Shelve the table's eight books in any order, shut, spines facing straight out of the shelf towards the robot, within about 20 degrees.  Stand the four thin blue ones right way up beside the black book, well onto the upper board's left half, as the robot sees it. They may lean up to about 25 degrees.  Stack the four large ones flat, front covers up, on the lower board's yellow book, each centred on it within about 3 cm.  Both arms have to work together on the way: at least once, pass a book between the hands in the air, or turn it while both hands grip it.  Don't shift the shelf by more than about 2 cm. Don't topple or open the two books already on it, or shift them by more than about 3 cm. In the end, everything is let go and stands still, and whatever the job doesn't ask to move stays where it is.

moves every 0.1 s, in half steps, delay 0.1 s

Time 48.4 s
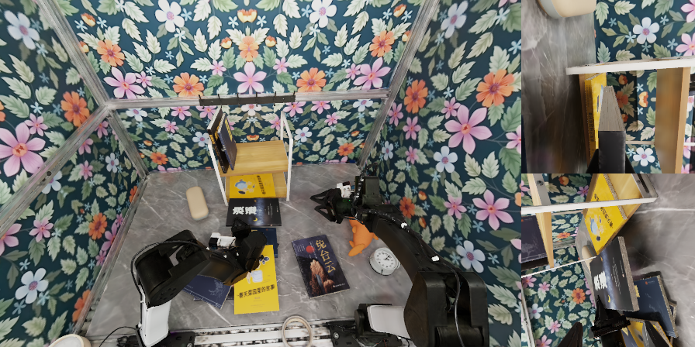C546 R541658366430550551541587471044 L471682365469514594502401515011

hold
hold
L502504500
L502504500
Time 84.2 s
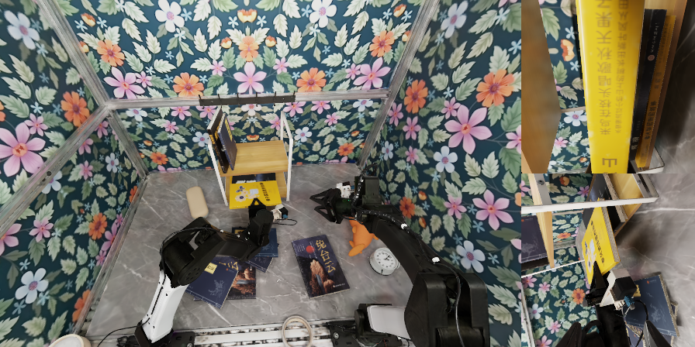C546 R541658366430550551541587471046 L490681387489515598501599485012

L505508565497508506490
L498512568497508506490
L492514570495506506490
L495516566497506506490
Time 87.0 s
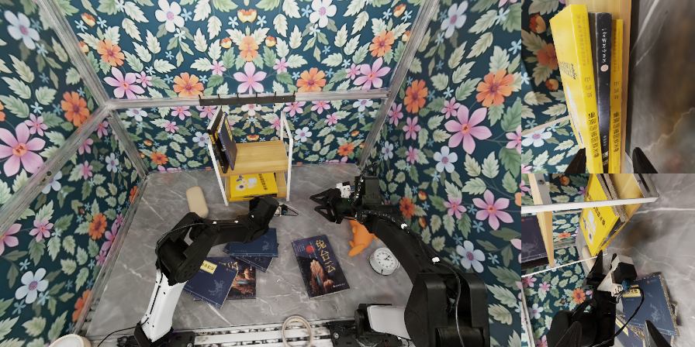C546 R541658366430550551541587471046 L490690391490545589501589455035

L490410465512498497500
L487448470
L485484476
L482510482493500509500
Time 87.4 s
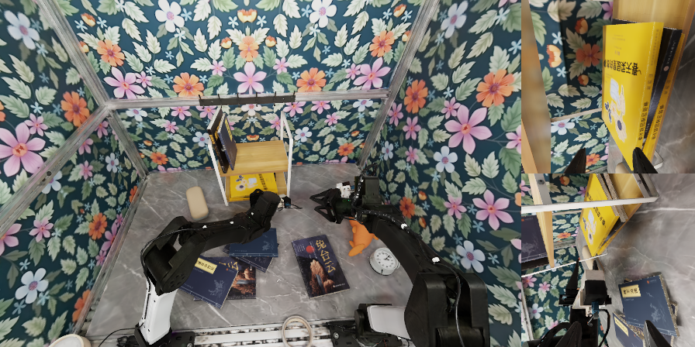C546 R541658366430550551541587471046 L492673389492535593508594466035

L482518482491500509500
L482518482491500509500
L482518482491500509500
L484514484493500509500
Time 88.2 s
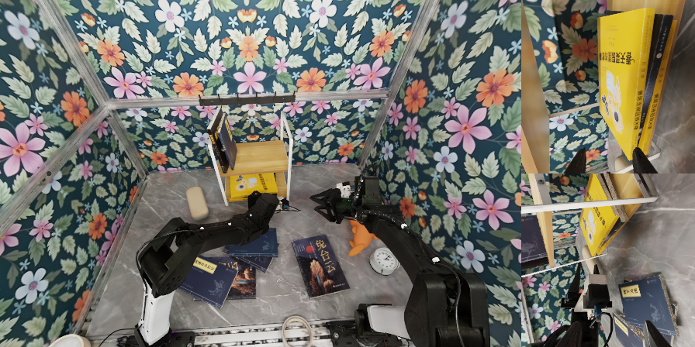C546 R541658366430550551541587471046 L490674387490537592505593464035

L500504498
hold
hold
hold
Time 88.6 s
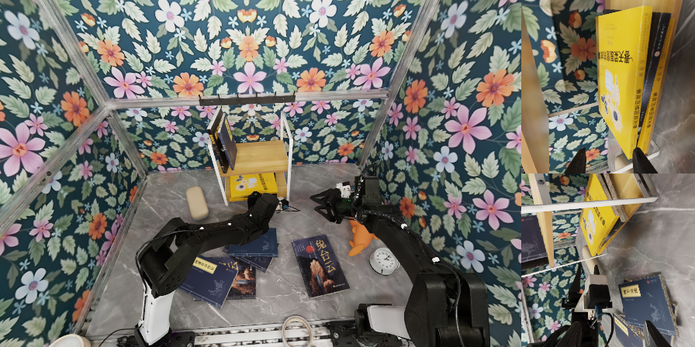C546 R541658366430550551541587471046 L490674387490537592505593463035

R484510498504488500500 L497502494493496493500
R470520497510476501500 L493504489487490486500
R458530495514466502500 L490502485482486478500
R448538494514460502500 L492494485481484472500
R447554492510456501500 L494490485480480465496
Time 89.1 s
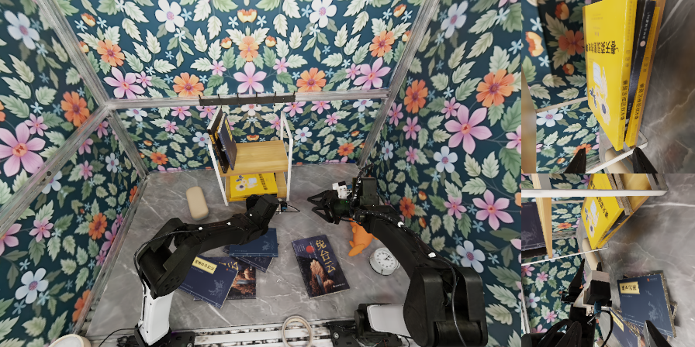C546 R538660366425547546543588479046 L488677384487544589509590457035

R447566490508454499500 L492492485478480461500
R459562491506462499500 L491498487480482465500
R457564489502460500500 L483506486476480465500
R453564491502456500500 L481510486474478463500
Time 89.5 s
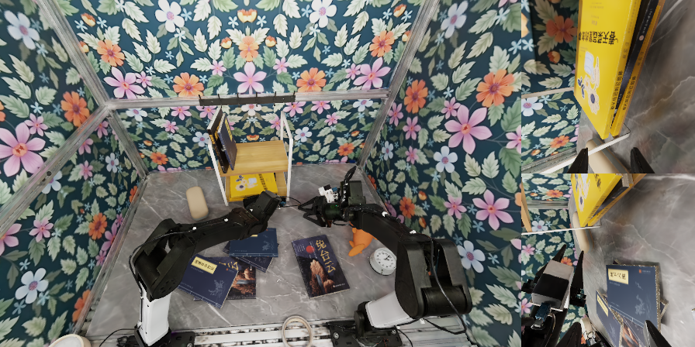C546 R531670364418547531547588490046 L486676381486553583525583451032

R460548493502464500500 L483504494479480469500
R460548493500464500500 L485502490479480469495
R461550492500464502500 L489502487478480467495
R462550494498468502500 L493500487479484469500
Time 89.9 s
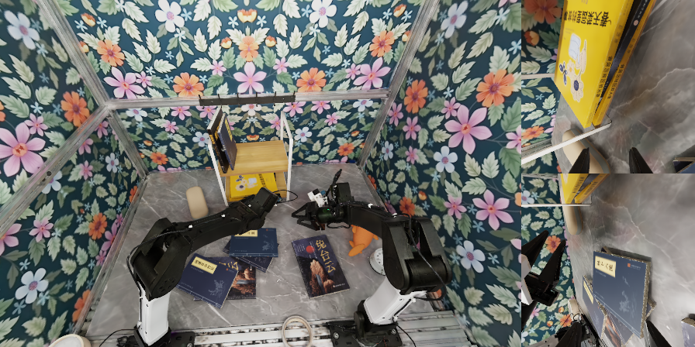C546 R526679363414548519549587497046 L483678379485562577537576446030

R460566483492472501500 L493500487480482467500
R460568479490476499500 L494500485478482467500
R462560484490480499500 L496500485480482467500
R463556492490486499500 L496500483476480465495
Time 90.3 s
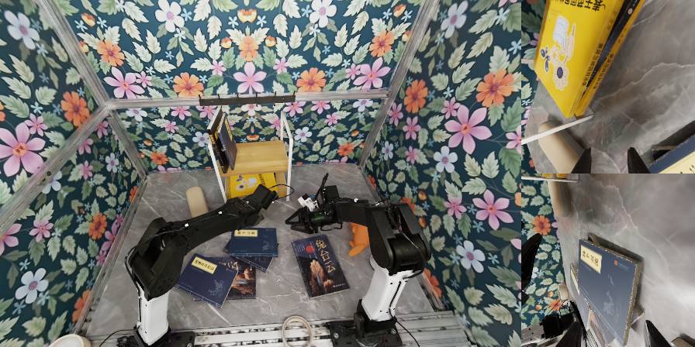C546 R520690362413549504550587503046 L482680376487572568552563443028

R466550498490494501500 L494502479474478463495
R473532505494496501500 L489514471468476460495
R483520504494500501500 L484526462464474462500
R492510503492500499500 L484526460462474461500
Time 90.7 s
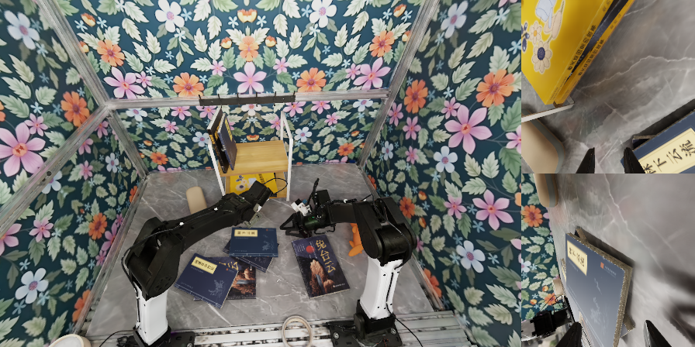C546 R516696361413550499549587504046 L480681373492581558566548442022

R494508501492500499500 L488526460460474461500
R494510497490500499500 L490524461460476459495
R494510499490500499500 L492520461462474459495
R494508497492500499500 L492516461463474458495
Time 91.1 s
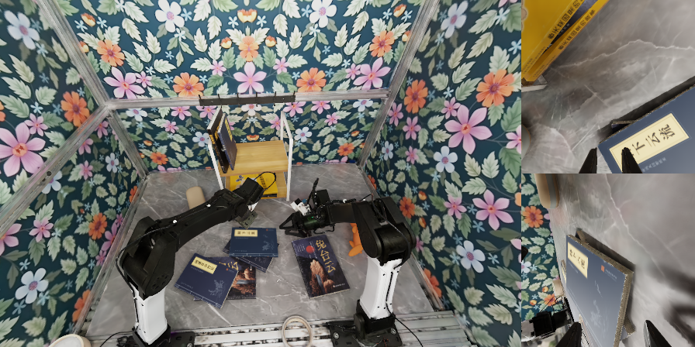C546 R515697362413549500549587504046 L477684369500590544580527446018

R496506496492500499500 L493518459462476459500
R499504494494500499500 L496520463463476458500
R500504496 L501518470467476456500
L502518468465478456495
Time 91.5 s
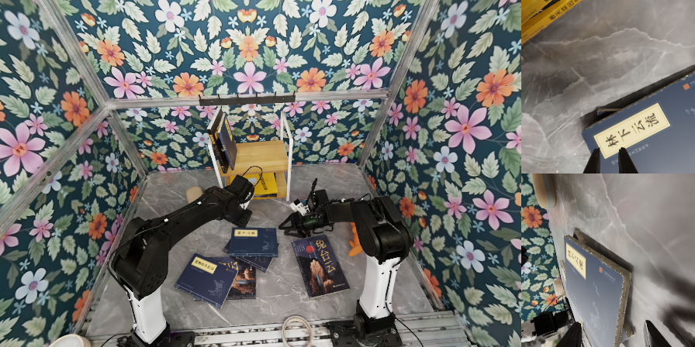C546 R515697361413550499549587502046 L475685366510593534588507453014

L502514466465478456495
L504512468465478456500
L502512466465478456500
L505510470467478454500
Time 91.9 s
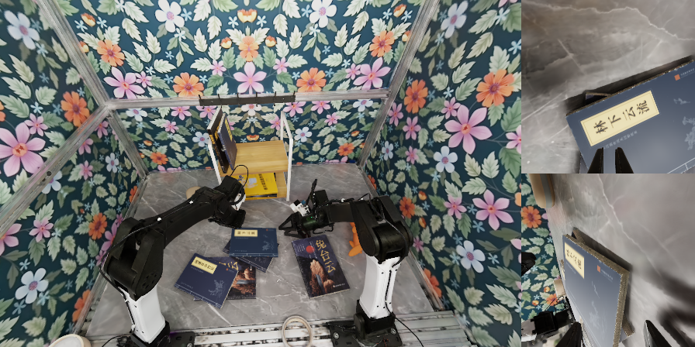C546 R515698361413550498550587501046 L473688361525595521593482467009

L507508475469478452500
L507510477467478452500
L507514477467480454500
L507514475467482456500
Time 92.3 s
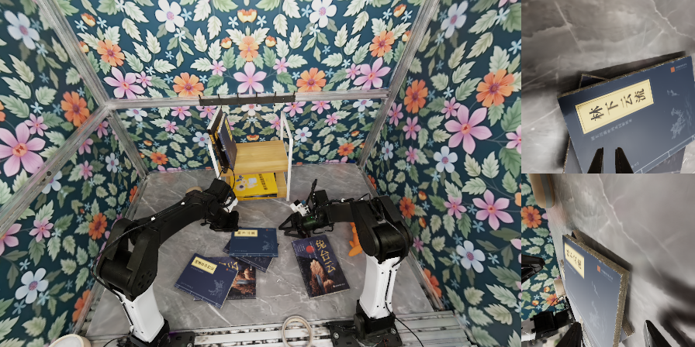C546 R515698361413550498550587501046 L471691357538592512592465481009

L507514475469482458500
L513518475476490465491
L519522478483496470491
L518524484488500479500
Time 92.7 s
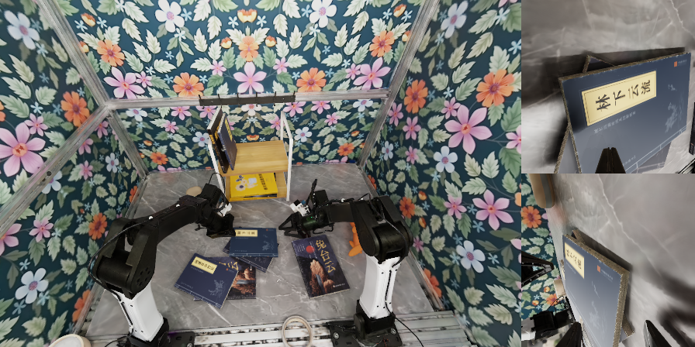C546 R515698361413550498550587501046 L470695354551586505586449497001

L515524490492502483500
L511524495493502487500
L509526495491500491500
L505528491489500493500
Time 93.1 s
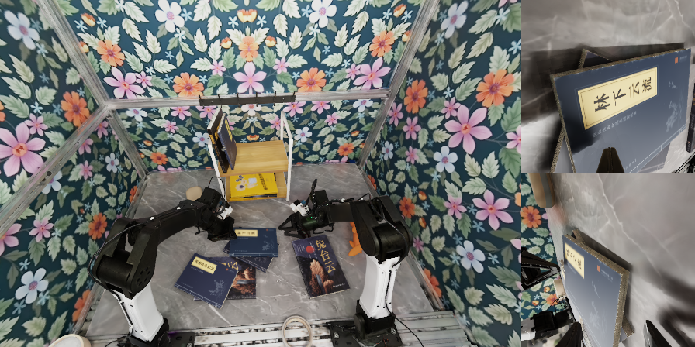C546 R515698361413550498550587501046 L471697352555584505584445496000

L504532486485500494500
L500536482483500494500
L500538480482500496500
L500534482482500496500
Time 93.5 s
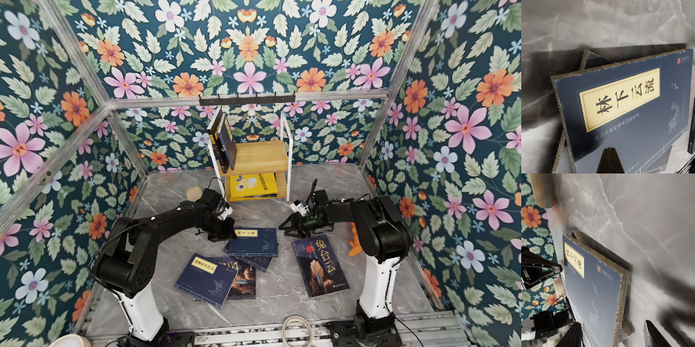C546 R515698361413550498550587501046 L471698352555584505584445496000

L502530486485500494500
L503526488485500494500
L503524488487500494500
L503524488487500494500
L503524488487500494500
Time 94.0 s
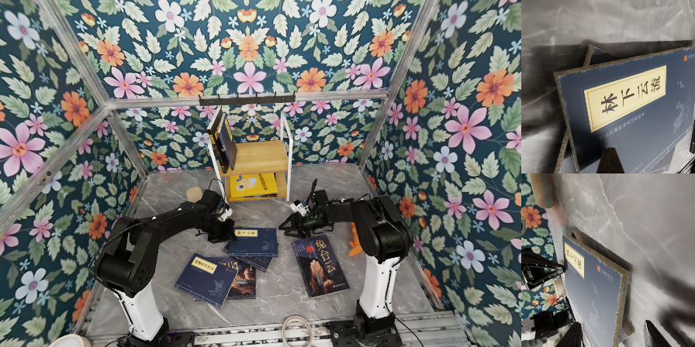C546 R515698361413550498550587501046 L470699352554584504584446497000

L501520488487500494500
L501512492491500495500
L501508492494500497500
L501506492
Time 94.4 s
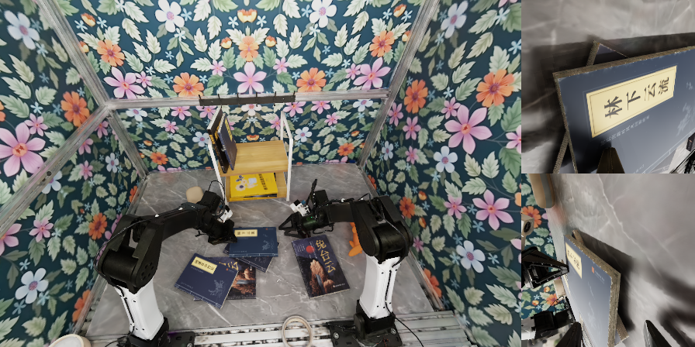C546 R515698361413550498550587501046 L471701351557582501582443500000

L501506494
L499506494
L497506494
R490514499500502498500 L496506496
R482530496498502496500 L496506496
R475536493496504496500 L496506496
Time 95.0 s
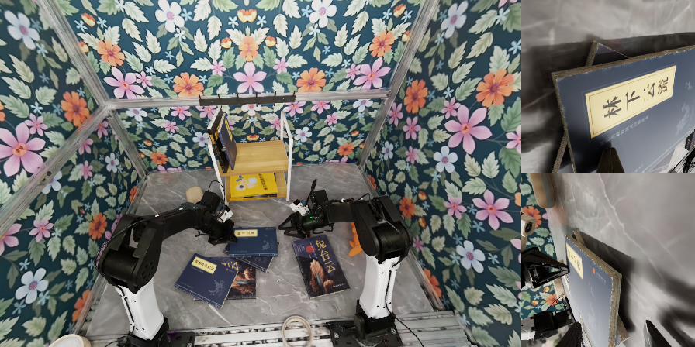C546 R514698361413549498549587502046 L471701351558582500582442500000

R473542487493506491500 L496506496
R475534489493508491500 L496506496
R474526497495508491500 L496506496
R472520503497508492500 L496506496
